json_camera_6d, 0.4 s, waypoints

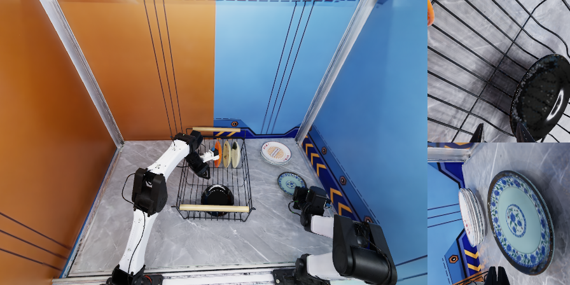R 401 227 876, 14 -27 95, -9 96 28, 0. L -36 161 882, 44 71 55, 51 31 -80, 29. Camera 852, 1 -70 -71
{"right": {"position": [0.401, 0.227, 0.876], "rotation": [0.986, 0.128, -0.105, -0.095, 0.955, 0.280], "gripper": 0.000}, "left": {"position": [-0.036, 0.161, 0.882], "rotation": [0.739, -0.637, 0.220, 0.507, 0.310, -0.804], "gripper": 0.029}}

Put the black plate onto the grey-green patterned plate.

{"right": {"position": [0.401, 0.227, 0.876], "rotation": [0.986, 0.130, -0.105, -0.096, 0.955, 0.280], "gripper": 0.000}, "left": {"position": [-0.038, 0.180, 0.868], "rotation": [0.761, -0.597, 0.255, 0.476, 0.246, -0.845], "gripper": 0.030}}
